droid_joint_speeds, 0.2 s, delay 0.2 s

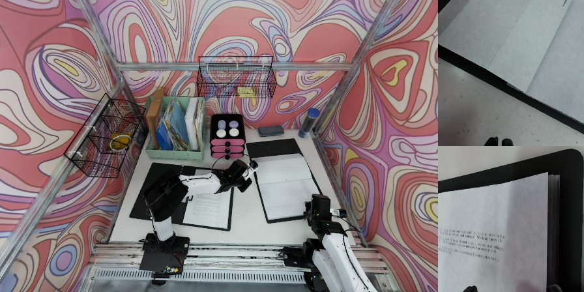R joints -1 37 13 -28 17 78, 202 -354 40, 59 -29 -75, -81 -17 -56, 43. L joints -48 101 59 -1 2 2, 307 -52 83, 46 -56 -69, -78 -63 0, 2. Camera -143 38 891, 63 8 -77, 9 -100 -2

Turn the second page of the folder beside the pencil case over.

[0.41, 0.20, 0.13, -0.07, 0.26, 0.39, 0.53, 0.00, 0.00, 0.00, 0.00, 0.00, 0.00, 0.98]
